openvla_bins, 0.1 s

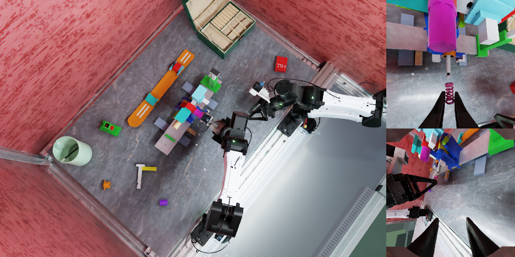R 240 -59 1225, -82 37 44, 23 -49 84, 47. L 102 -15 1212, -27 -32 91, 58 -81 -11, 14. Camera 1323, 0 -20 -98

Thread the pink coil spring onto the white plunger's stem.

128 128 128 128 128 128 133 128 128 129 127 129 128 0
